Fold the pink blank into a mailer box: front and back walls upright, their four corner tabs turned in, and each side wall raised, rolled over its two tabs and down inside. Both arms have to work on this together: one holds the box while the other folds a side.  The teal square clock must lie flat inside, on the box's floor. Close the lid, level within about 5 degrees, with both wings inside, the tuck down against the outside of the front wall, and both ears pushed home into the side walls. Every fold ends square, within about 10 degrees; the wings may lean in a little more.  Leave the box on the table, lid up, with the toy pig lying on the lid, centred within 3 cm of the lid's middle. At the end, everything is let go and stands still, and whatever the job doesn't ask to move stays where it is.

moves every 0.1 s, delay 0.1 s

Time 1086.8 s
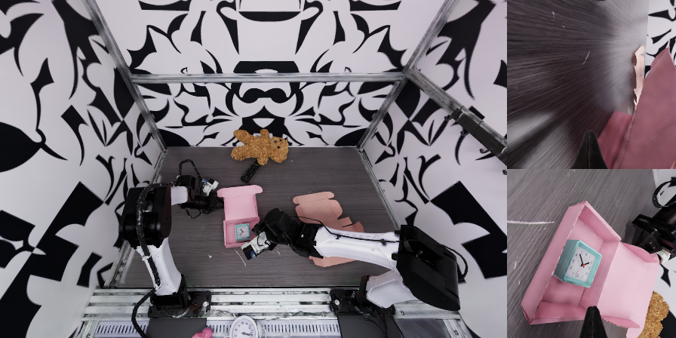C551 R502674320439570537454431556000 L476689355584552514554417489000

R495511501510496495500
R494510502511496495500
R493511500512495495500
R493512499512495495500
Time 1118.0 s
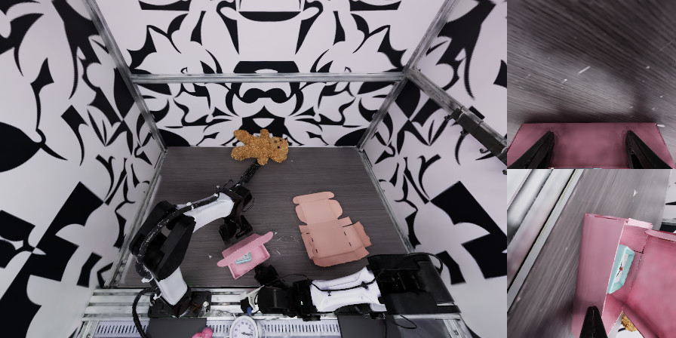C551 R505688291451563560458422547000 L489694317513596477588500548069

R490499502
R490499501
R491499501
R491499501
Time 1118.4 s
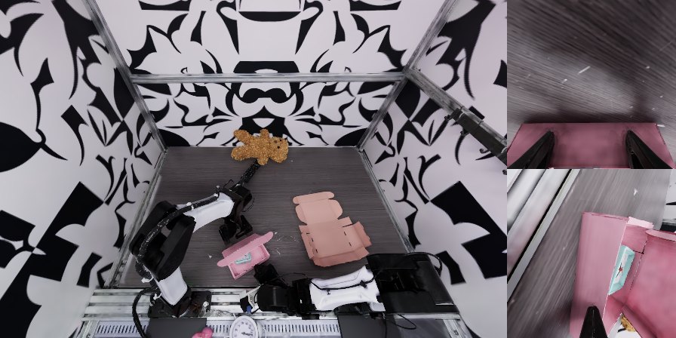C551 R505688292451563560458422546000 L489694317513596477588500547069

R493499501
R495498501
R496497501
R497497501
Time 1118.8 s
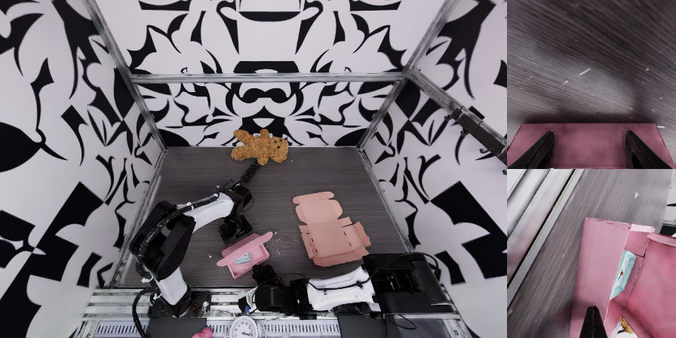C551 R503688291451563560457422546000 L489694317512597477588500547069

R497497501
R497497501
R498497501 L501500498
R498497501 L501500498
R498497501 L501500498
R498497501 L501500498
R498497501 L501500498
R499497501 L501500498
R499497501 L501500498
R499497501
R496497505501502502500 L500500503499502499500
R493497508502503502500 L499500507499504499500
R490498512502504503500 L498500512499506499500
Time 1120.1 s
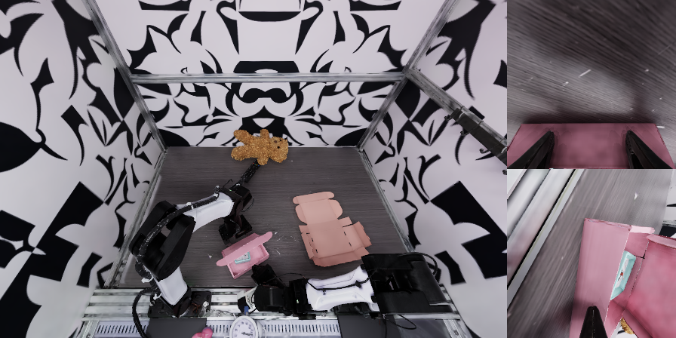C551 R502688292451563560457422547000 L489694317512597477588500547069

R491499515502505503500 L498500514499508500500
R491499517503506502500 L497501515499509500500
R491500518503507502500 L496501514498510501500
R492500519503507502500 L494502514498510502500
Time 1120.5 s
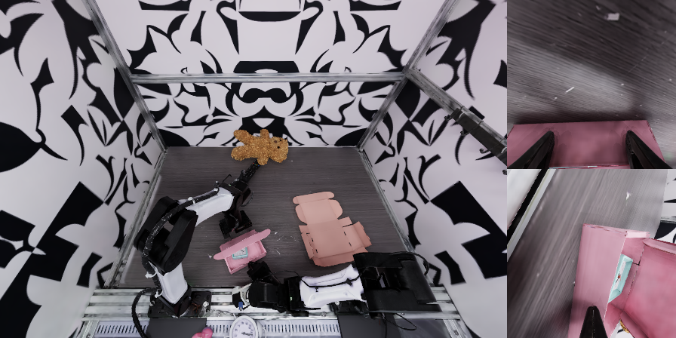C551 R498688295452561563461421547000 L489693323514597478592496540069

R493500520503508502500 L493502514498511503500
R495500520503508502500 L493502514497511503500
R495501521503508501500 L492502514497511504500
R496501521503508501500 L491502513497511504500
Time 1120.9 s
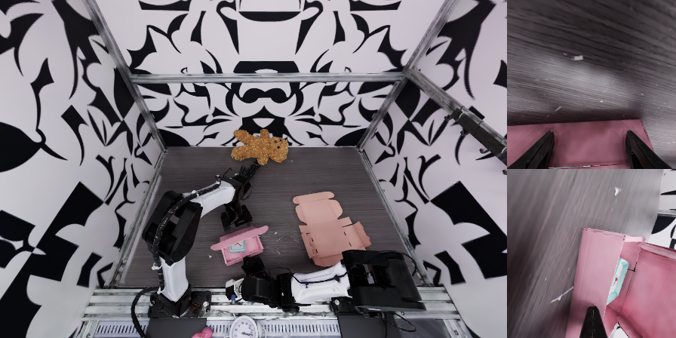C551 R494688300454558567466419547000 L490693330513596477595495531069

R497502521503509501500 L490502513497511505500
R499502521503509501500 L489503512497511505500
R500503522503509500500 L489503512497511506500
R501503522503509500500 L488503512497512506500
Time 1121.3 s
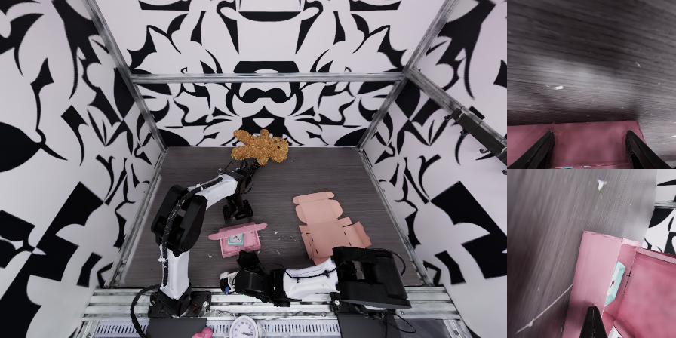C551 R491687305457556571470417547000 L491693335512596477597493522069

R502504522503509500500 L488503512497512507500
R503505522503509500500 L488503512497511507500
R505506522502509499500 L488503512497511507500
R505506522502509498500 L487503512497511507500
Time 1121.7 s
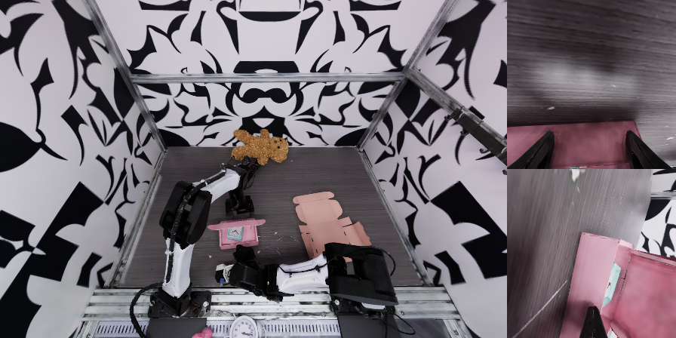C551 R488687310460553575475415547000 L492693341510597476599492512069

R506508521502509498500 L488503512497511507500
R509511513501507496500 L486496511497509508500
R513515505500505495500 L485489511498506508500
R514517499499503494500 L483475505501503508500
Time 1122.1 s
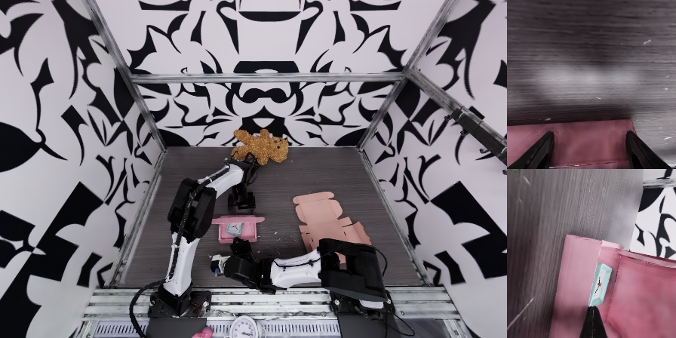C551 R486684316464549579482413545000 L494692345508596474600493504069

R513517495498501494500 L483465502505502507500
R512518494498500494500 L482467500506501507500
R511518494497500494500 L484461498509501507500
R511518494497499494500 L486461497510501506500
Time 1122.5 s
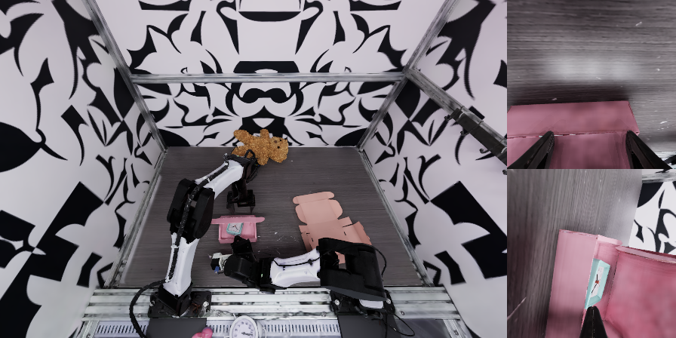C551 R486684317465548581483412545000 L493686343507596472600493503069

R512519494497499493500 L486465495510501507500
R512518494497499493500 L487476496508501507500
R512517495498499493500 L487483495506501508500
R510515496498499494500 L486488496505500508500
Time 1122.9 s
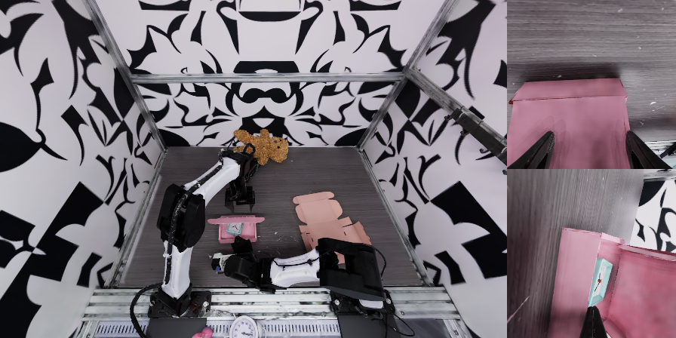C551 R487685317466548581483412545000 L493675341508597478600492502069

R510514496498499494500 L486488496506500508500
R509514496498499494500 L486487497507500507500
R509514497498499493500 L487486498507500507500
R508513496498499493500 L487487500507500507500
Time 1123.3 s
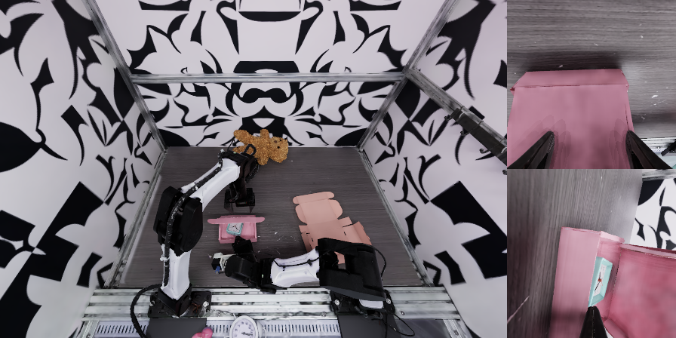C551 R487685317466548581485412545000 L493673338507597478600493502069

R508513496498499493500 L487489500506500507500
R507512497498499494500 L487489499506500507500
R507512497498499494500 L487491501506500507500
R507512497498498494500 L487493503506500506500
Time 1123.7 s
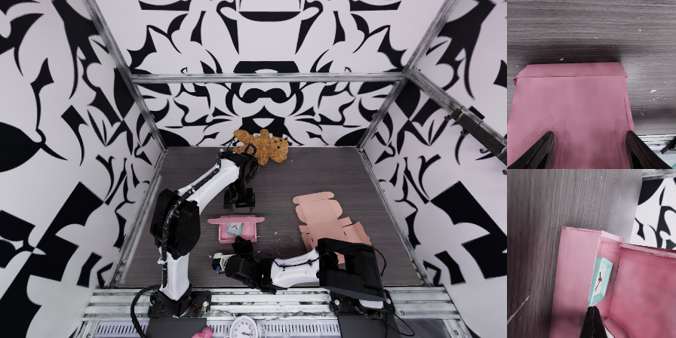C551 R487685317466548581485412545000 L493671336507598479600494502069

R507512497498498494500 L487495505506500506500
R507512497498498493500 L487496506506500506500
R507511498498499493500 L488496507506500506500
R507511498498499493500 L488495507506500506500
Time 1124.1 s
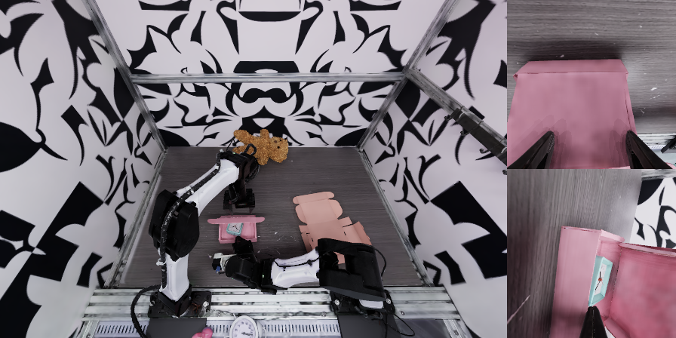C551 R487685317466547581485412545000 L492670336506598479600494502069

R507511498498499493500 L489496507506500506500
R506511497498498493500 L491497506504500505500
R506512497498498493500 L494499504503500503500
R506512497498498493500 L496501502
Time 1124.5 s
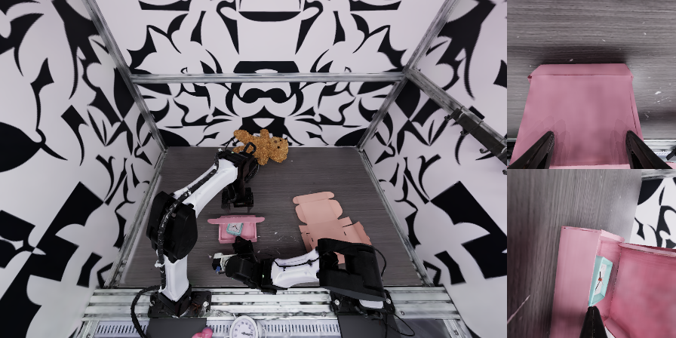C551 R487685317466547581485412545000 L490669337502599484600498502069

R506511497498499493500 L498501501
R507511497498499493500
R506511497498498493500 L502500501
R506511498498498493500 L502500501
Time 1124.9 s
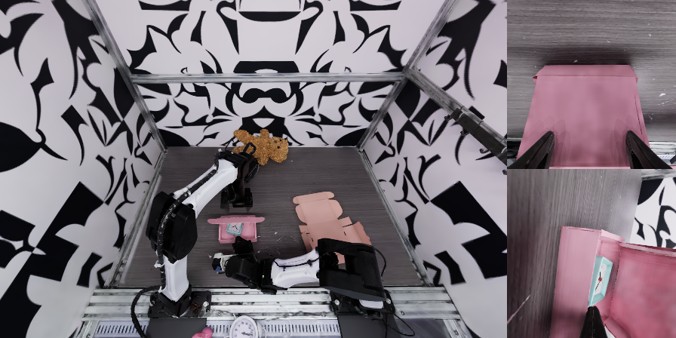C551 R487685317466547581485412545000 L489669337501599484600499501069

R506511498498498493500 L502500501
R506511498498499493500
R506511498498499493500
R506511498498499493500 L499504494
R506511498498498493500 L497508487
R506511498498498493500 L498509483
R506511498498498493500 L501508485
R506511498498498493500 L505508488
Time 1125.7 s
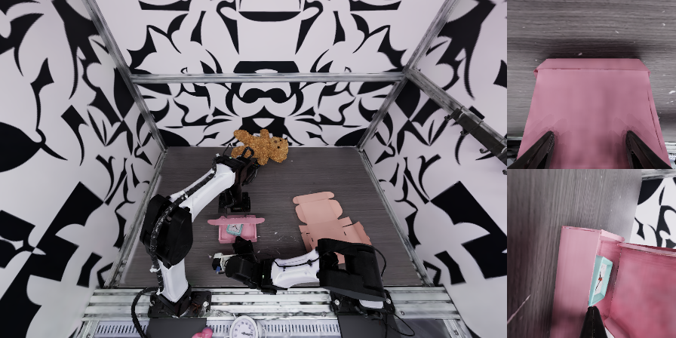C551 R487685317466547581485412545000 L487671333500599483600500502069

R506511498498499493500 L506509490
R506511498498499493500 L505508492
R507511498498499493500 L504505496
R506511498498498493500 L504505496
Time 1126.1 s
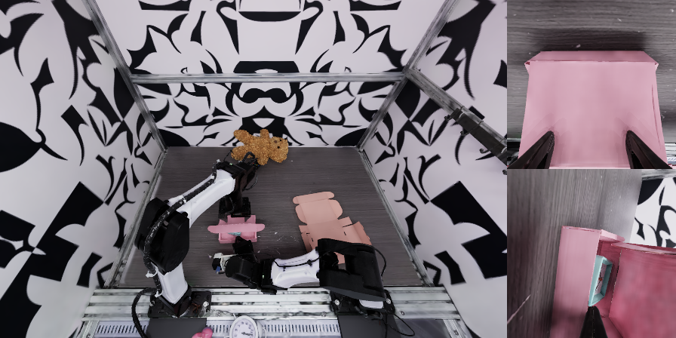C551 R487685317466547581485412545000 L487674329500599484600500501069

R506511498498498493500 L504506495
R506511498498498493500 L504507493
R506511498498499493500 L504507493
R506511498498499493500 L504504496
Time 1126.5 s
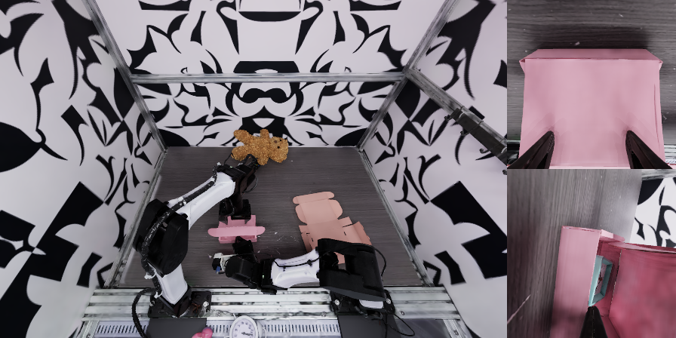C551 R487685317466547581485412545000 L488675328500599485600500502069

R507511498498499493500 L503502498
R506511498498498493500 L503501499
R506511498498498493500 L503501498
R506511498498498493500 L502501498
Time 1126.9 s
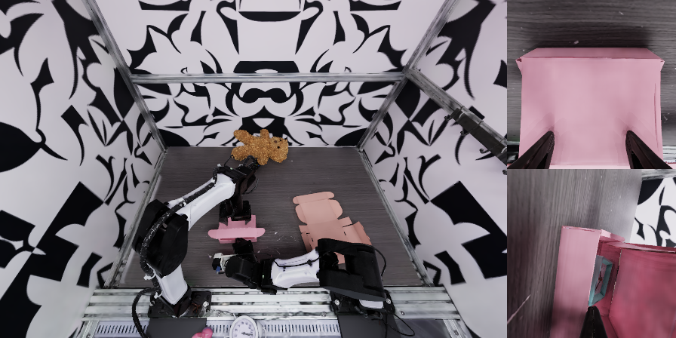C551 R487685317466547581485412545000 L488676328501599485600500502069

R506511498498499493500 L502501498
R507511498498499493500 L502501498
R507511498498499493500 L502501499
R506511498498498493500
R506511498498498493500
R506511498498498493500
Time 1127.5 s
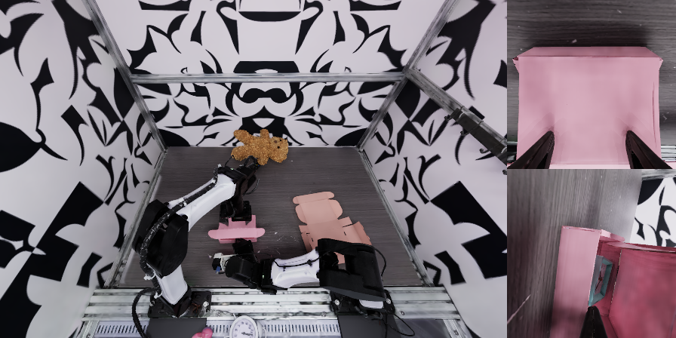C551 R487685317466547581485412545000 L488676327501599485600499502069

R506511498498499493500
R506511498498499493500
R507511498498499493500 L500503498
R506511498498498493500 L500506496
R505507498498498493500 L500506496
R504504498498498493500 L500503498
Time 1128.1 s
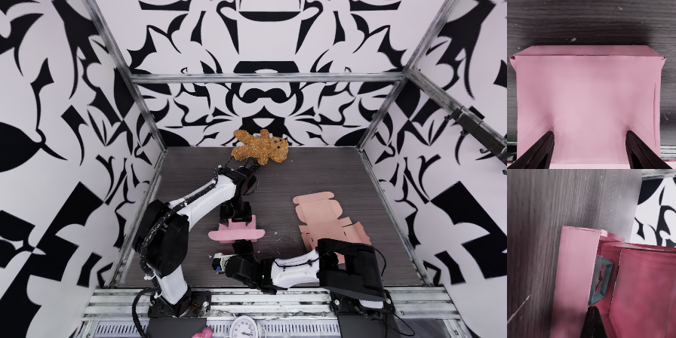C551 R488685317466547581485412545000 L488678326501599484600500501069

R503500498498499493500
R501496498499499494500
R498493492499499497500
R494487486
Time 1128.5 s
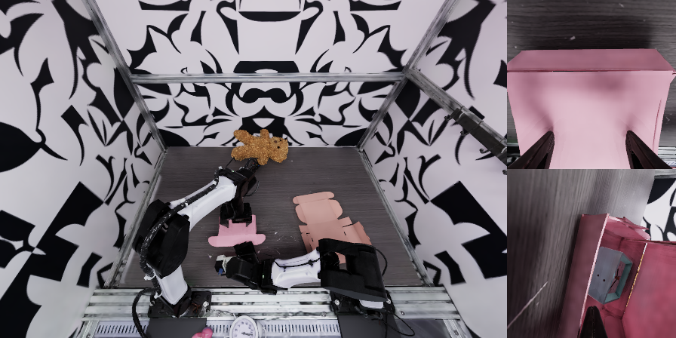C551 R490688316470552580476415547000 L488678326501599484600499502069

R493487481501498503500
R493488478501496504500
R492491478501493506500
R492493478501492507500
